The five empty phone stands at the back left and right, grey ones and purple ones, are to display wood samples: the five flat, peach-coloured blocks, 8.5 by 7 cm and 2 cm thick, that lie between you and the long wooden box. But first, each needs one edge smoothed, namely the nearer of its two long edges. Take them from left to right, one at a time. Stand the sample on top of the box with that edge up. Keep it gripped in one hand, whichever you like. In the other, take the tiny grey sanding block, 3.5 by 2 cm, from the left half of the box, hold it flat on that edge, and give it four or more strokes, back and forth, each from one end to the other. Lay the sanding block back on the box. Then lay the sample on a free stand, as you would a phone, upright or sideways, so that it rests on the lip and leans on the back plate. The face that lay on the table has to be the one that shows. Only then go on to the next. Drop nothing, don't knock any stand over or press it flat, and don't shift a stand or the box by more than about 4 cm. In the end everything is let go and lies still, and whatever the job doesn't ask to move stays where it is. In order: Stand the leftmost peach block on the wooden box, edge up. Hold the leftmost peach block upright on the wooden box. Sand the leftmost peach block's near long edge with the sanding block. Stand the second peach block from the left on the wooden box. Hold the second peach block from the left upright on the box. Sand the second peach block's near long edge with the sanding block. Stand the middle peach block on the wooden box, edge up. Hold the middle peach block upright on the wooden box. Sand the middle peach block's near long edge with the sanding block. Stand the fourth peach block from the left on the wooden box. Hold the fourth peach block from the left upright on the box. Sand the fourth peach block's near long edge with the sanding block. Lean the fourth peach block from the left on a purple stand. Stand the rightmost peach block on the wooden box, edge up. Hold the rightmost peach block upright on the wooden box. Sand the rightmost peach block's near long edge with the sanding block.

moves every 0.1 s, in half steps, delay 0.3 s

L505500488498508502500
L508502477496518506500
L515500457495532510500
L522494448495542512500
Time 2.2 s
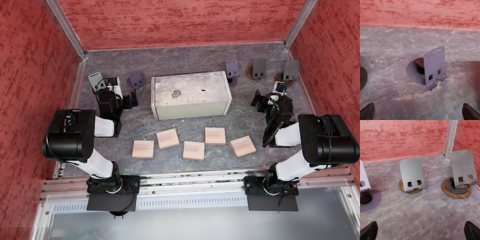C563 R596681380517524596599500483095 L436686388503536593600494499095

L531494440495552514500
L539500435491560515500
L544508429489564517500
L548514424487566517500
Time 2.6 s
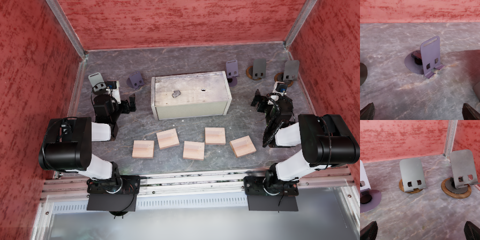C563 R596681380517524596599500483095 L436687382511539591599498489095

L551518418485566515500
L549518414483566513500
L549514416485566513500
L547506417487568511500
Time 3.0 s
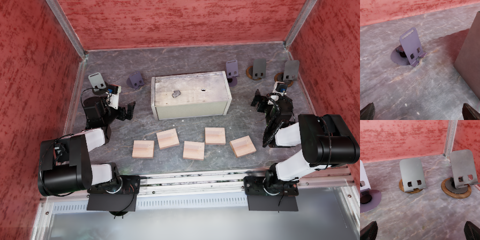C563 R596681380517524596599500483095 L438685374526543587595505469095

L546496421489568511500
L545494419491568509500
L547494413489566507500
L545494409490566505500
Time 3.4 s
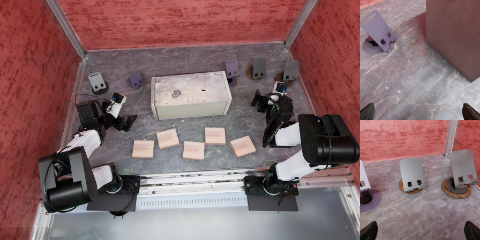C563 R596681380517524596599500483095 L443689361546554571581509442095

L545494409488564505500
L543494409488562503500
L543492407486562501500
L542490405486560501500
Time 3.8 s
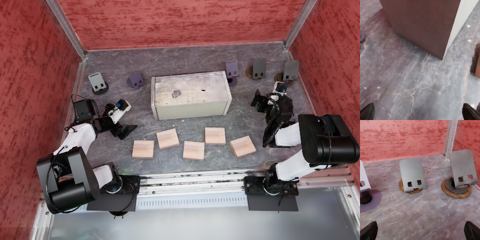C563 R596681380517524596599500483095 L446690351558562553560512421095

L539488407486560501500
L537490407486558505500
L535496409483556507500
L529500414484550505500
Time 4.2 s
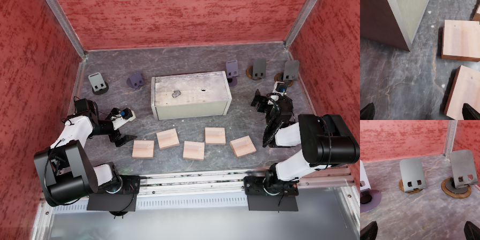C563 R596681380517524596599500483095 L449690340565569532535511407095

L522500427484538503500
L514506445486526501500
L513508461488518499500
L511512467486512497500
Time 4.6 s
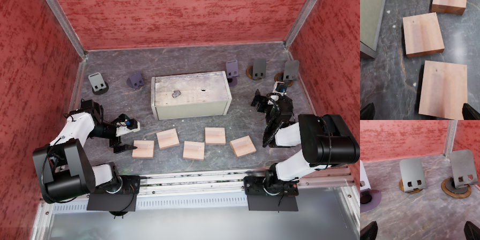C563 R596681380517524596599500483095 L452691330567573514511509401095

L512514469486508495500
L512516469487506493500
L512514471489504493500
L512514473489504493500
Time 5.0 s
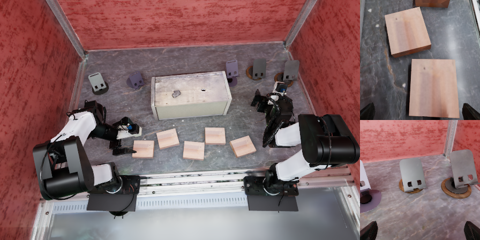C563 R596681380517524596599500483095 L452694326565576506500507400095

L510510475488504495500
L510504477489504493500
L510500477489502493500
L512498475489502493500
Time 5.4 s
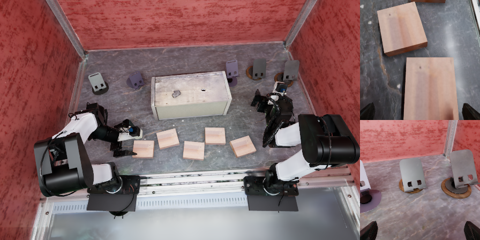C563 R596681380517524596599500483095 L453697325565576504498507400095

L512496475489502493500
L512496475489502493500
L510494477489502493500
L510494479491500493500
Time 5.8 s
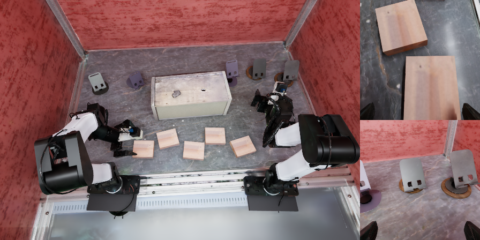C563 R596681380517524596599500483095 L453698325565576504497507400095

L509494485492500493500
L507496492496500496500
L504494498
L504496502
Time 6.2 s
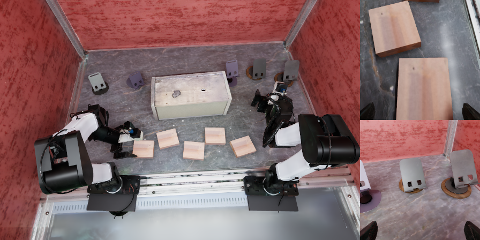C563 R596681380517524596599500483095 L453697323566576501497504400095

L504496504
L502496504
L502498504
hold
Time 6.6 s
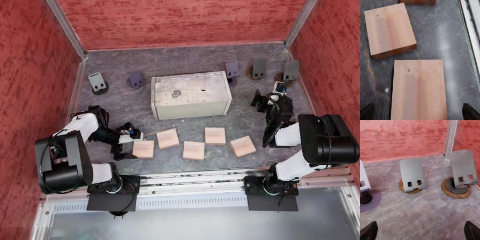C563 R596681380517524596599500483095 L454697322566575499496501400095

hold
hold
hold
hold
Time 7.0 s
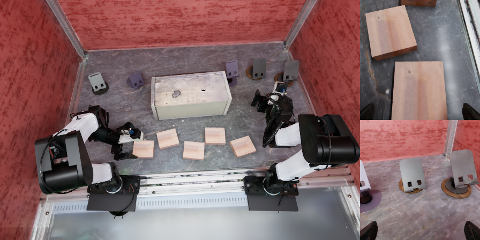C563 R596681380517524596599500483095 L454697322567574499497502400095

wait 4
L505514514506496500500
L512526523510492501500
L511524519508490501500
L511526513504492500500
L511526509502494500500
L514528503
L512528495496498498500
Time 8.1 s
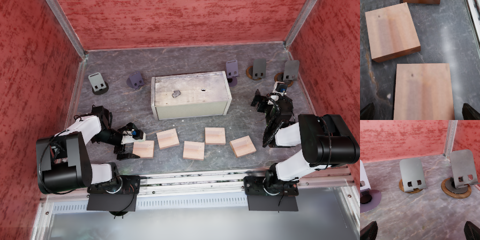C563 R596681380517524596599500483095 L456700323567575502497505400095

L508524497
L506518496
L507516492494498500500
L507514491494500500500
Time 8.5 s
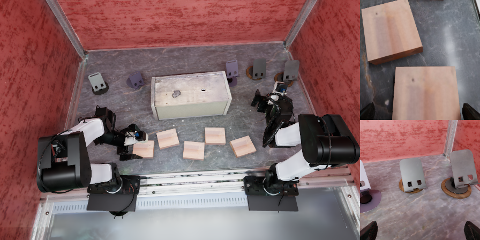C563 R596681380517524596599500483095 L457703323567575503498506400095

L507516487492500499500
L505514488492498499500
L503510492494498500500
L500508496
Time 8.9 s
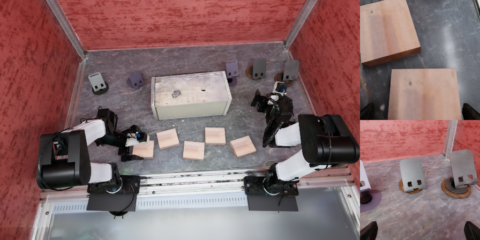C563 R596681380517524596599500483095 L459705323567574502497505400095

L500508494
L500506494
L500506494
L500504496
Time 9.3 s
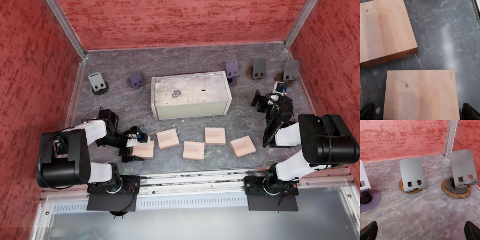C563 R596681380517524596599500483095 L459706322567574501497504400095

L500504496
hold
hold
hold
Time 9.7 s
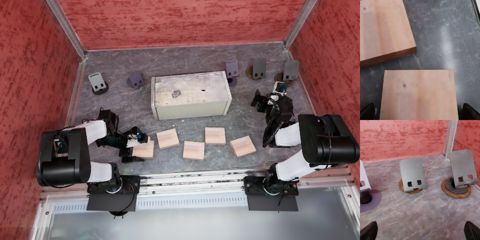C563 R596681380517524596599500483095 L459706322567574500497503400095

hold
L500500502500500500460
L500500502500500500460
L500498502500500500460
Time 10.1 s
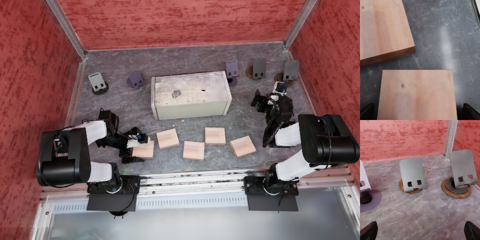C563 R596681380517524596599500483095 L459707321567574500497502400095

L500498500500500500460
L500498500500500500460
L500498500500500500460
hold
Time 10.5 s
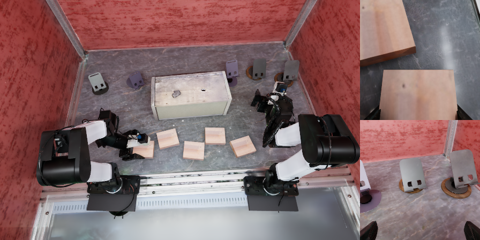C563 R596681380517524596599500483095 L459707321567574500498502400072

hold
L490474497
L478448496
L484420499492496495490
L494406502487492493490
L505424490483494491490
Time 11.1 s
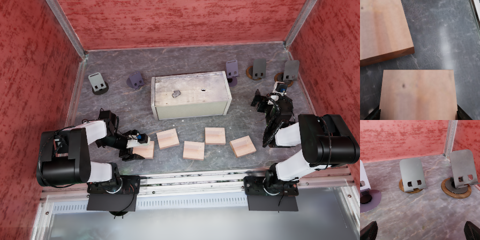C563 R596681380517524596599500483095 L459705321567574500498501400072

R483492493500494500500 L525436490471488486490
R467484483502486500500 L543444495461480481490
R444472471504478500500 L554444508458474477490
R431462462504472500500 L559444515454470474490
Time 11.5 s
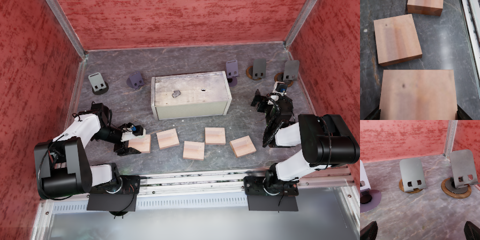C563 R596681380517524596599500483095 L457695323568573501501500400072

R442474471502476500500 L543458515466474479490
R442482469500474498500 L543458517467476481490
R437492465496472498500 L542458521467476481490
R437494463494472498500 L540460525473478482490
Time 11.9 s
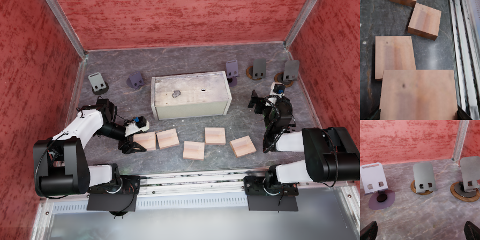C563 R589675377508520598600501492095 L464687323574566494510479403072

R433482461498470498500 L544458530474478480490
R431488458496470498500 L546454532472476480490
R435498461494472498500 L542456531476480480490
R433498459494470498500 L543452534474478480490
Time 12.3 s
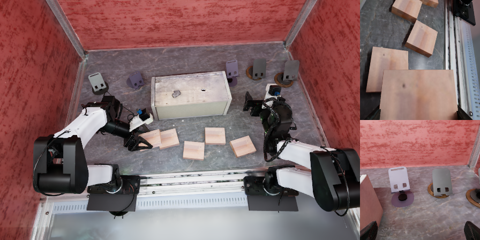C563 R579670373495517598600501505095 L470683324579560491518462409072

R431500456494470498500 L545452534472478478490
R437500459496472498500 L544454532477482480490
R435498457498472498500 L545450536478480478490
R435498457496472496500 L547446538476480478490
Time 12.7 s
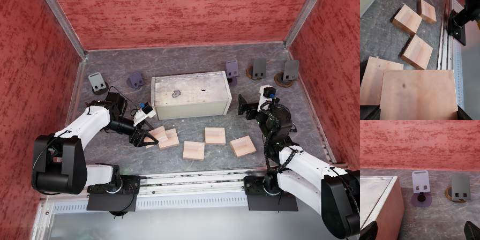C563 R569665367480515597598501520095 L476678326584553490524447419072

R439498459498474496500 L543448536480482478490
R439492459500472496500 L543444536480480476490
R437486459500472498500 L545442536480480476490
R443484461500474498500 L542448529482482476490
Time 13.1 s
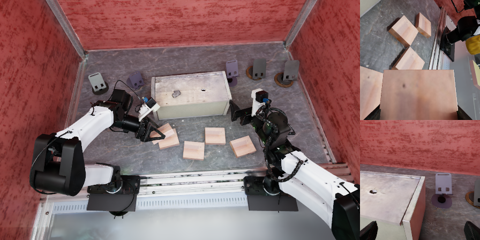C563 R557662361465514593594501535095 L482674328588546489527432432072

R439474459504474500500 L542450527480484476490
R435466459506472500500 L542450529476482476490
R441462465508476501500 L540450529482484476490
R441456463508474503500 L540444531484484475490
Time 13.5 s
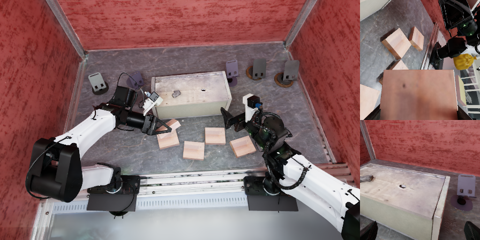C563 R547661355452514587588501548095 L488669331592538492528421446072

R439454461508474503500 L541438533484482473490
R445456464508476505500 L538440531488484475490
R443454461510476505500 L540436533488482473490
R441458459510474505500 L539432537488480473490
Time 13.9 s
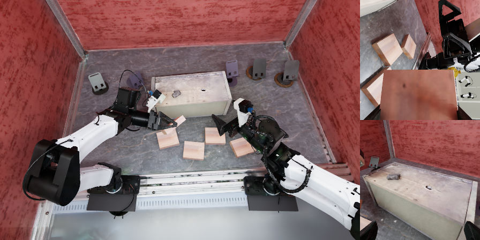C563 R537659348439514578579500562095 L494666334595530495526411464072

R447458464510476505500 L533440537492480475490
R446452472509480507500 L531442541492478477490
R447450480509482509500 L527444542494476477490
R445450484511484511500 L527446540496476478490
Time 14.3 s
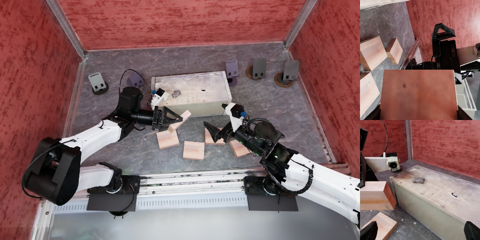C563 R528656342429512569570500572095 L498662335598521495520404478072

R455448488511486513500 L521450536500478480490
R464450497511490513500 L517450535504478480490
R471446506511494515500 L513452533507480483490
R473450508511496513500 L512456531509482483490
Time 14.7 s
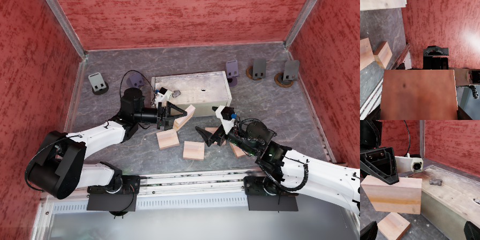C563 R519656338422514562562499578095 L503658337599514499514401493072

R475456508511496511500 L510460527511482485490
R475456506509496511500 L508460527511482485490
R475456508509496511500 L508460525511482485490
R477456506509496513500 L506460527513484485490
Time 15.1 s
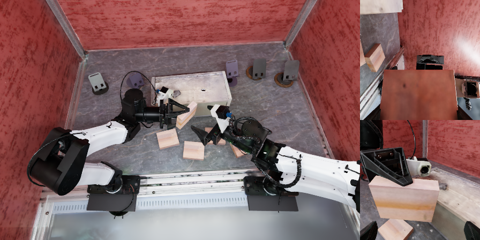C563 R515656339421513560560499580095 L505656339599510503510401501072

R482458505509496511500 L504464524515484487490
R488458501509498511500 L502466522517486489490
R490458499509498511500 L500466520519486489490
R492460497509498511500 L500466520519488489490
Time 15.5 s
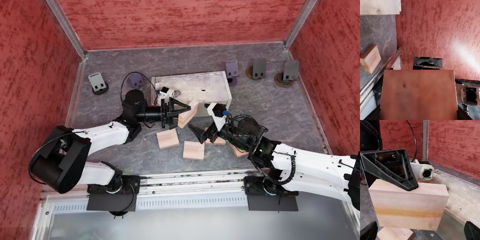C563 R513655340421513560560499580095 L506655340600508505508400505072

R492462497507498511500 L500466520519488489490
R492464499507496509500 L501468516519490489490
R494468500507498509500 L499472512517492491490
R496476500506498506500 L500478506513496493490
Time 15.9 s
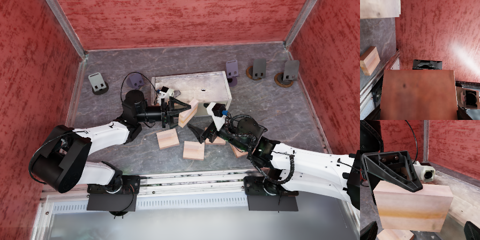C563 R512654340420512559560499580095 L507654341599507507507400505072

R500490500 L500486502508498497490
L500492500
L500496498
hold
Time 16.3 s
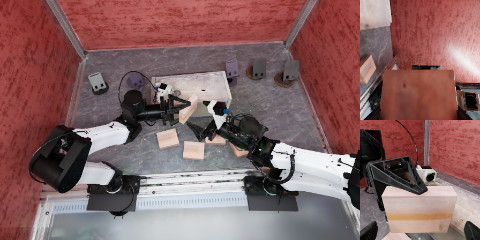C563 R511650341420507559559499580095 L506651343599504511504400500072

hold
hold
hold
hold
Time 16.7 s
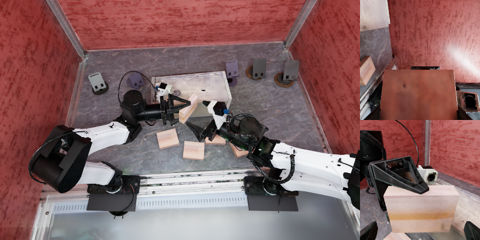C563 R511650340419506559559499581095 L507651343599503512503400499072

hold
hold
hold
hold
R496502504
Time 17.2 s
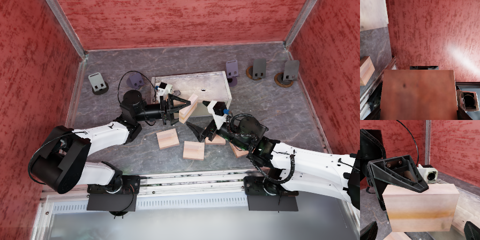C563 R511650340419506558559499581095 L506650343599503512503400497072

R491502509
R481502517
R476502520
R481500517
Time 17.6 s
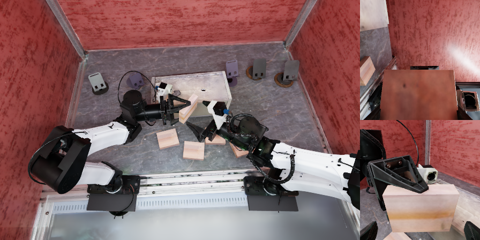C563 R511650340419506558559499581095 L506650343599503511503400497072

R485498515
R487498515
R485500515
R487500515
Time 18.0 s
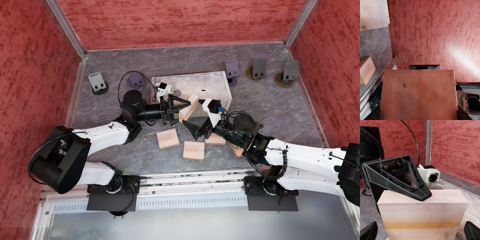C563 R507651342419507558558499581095 L506651343599503511503400498072

R489500515
R487500515
R491502513
R495502510
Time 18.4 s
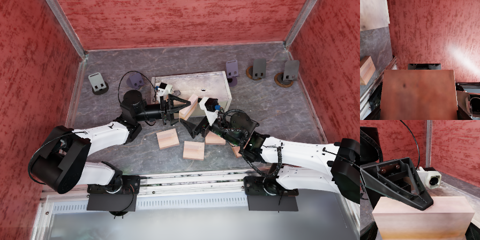C563 R505651344419507558558499581095 L506651343599503511503400498072

R500500506
R502502506
R502502506
R502502506
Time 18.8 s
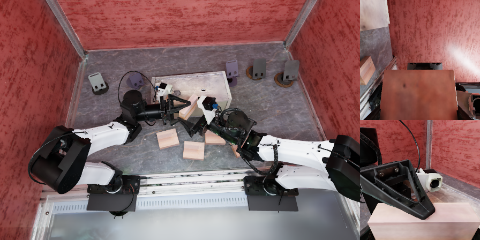C563 R503651345419507558558499582095 L506651343599503511503400498072

R500504506
R500504504
hold
hold
hold
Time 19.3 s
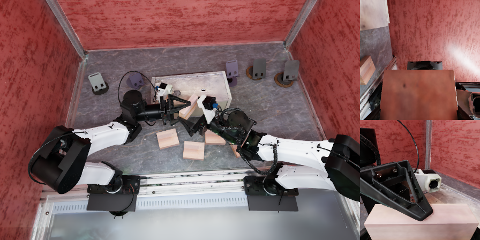C563 R503651346419506558558499581095 L506651343599503511503400498072

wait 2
R500500500500502500460
R500500500500502500460
R500500500500502500460
R500500498500500500460
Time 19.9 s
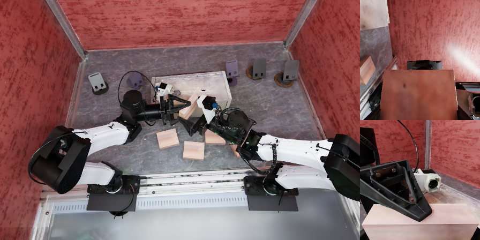C563 R503651346419506558558499581090 L506651343599503511503400498072

R500500498500500500460
hold
hold
L500498500500500500524
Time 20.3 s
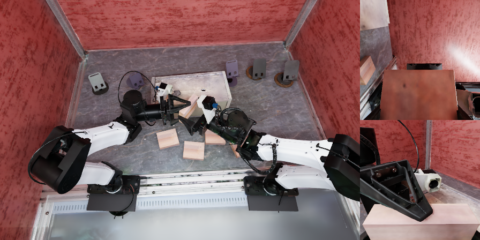C563 R503651346419506558558499581086 L506651343599503511503400498072

L500498500500500500524
L500500500500500500522
hold
L500504502
L500504502
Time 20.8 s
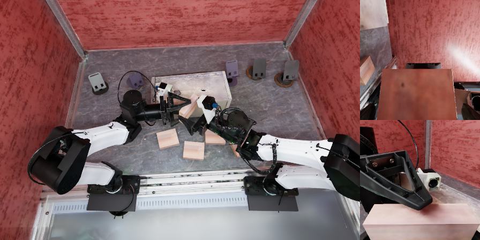C563 R503651346419506558558499581086 L506650343599503511503400497094

L474500500
L450498496
L434498497499494508500
L430508494499490518500
R500506500 L452520498498484530500
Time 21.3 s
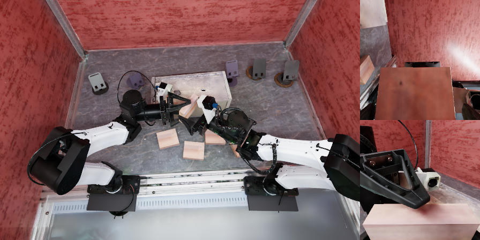C563 R503651346419506558559499581086 L505649343599502511502400496095

R500506500 L475536506495478540500
R513504515 L495546518492472546500
R526504532 L498554526492466552500
R540508551500500498490 L496558528494462554500
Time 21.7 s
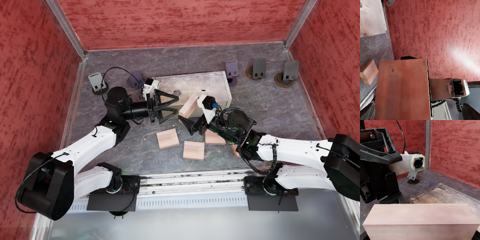C563 R503651346419506558558499581086 L496644343598506517508401490095

R546510558 L490554531498460554500
R527510536500492498490 L484550527497466542500
R523510534500488498490 L482546529499468540500
R525506538502486500490 L484540529499468538500
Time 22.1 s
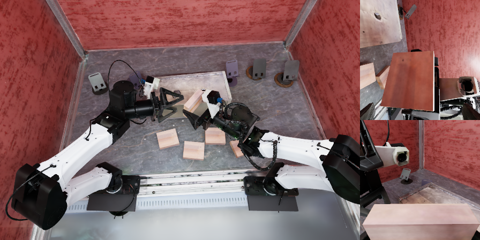C563 R509651353422506562562499578086 L498645344593524529528404491095

R527500542502488500490 L486528525501470534500
R530492551506490502490 L488526527503470536500
R528480550508486503490 L484534531503468540500
R526480546510488503490 L484534529501470538500
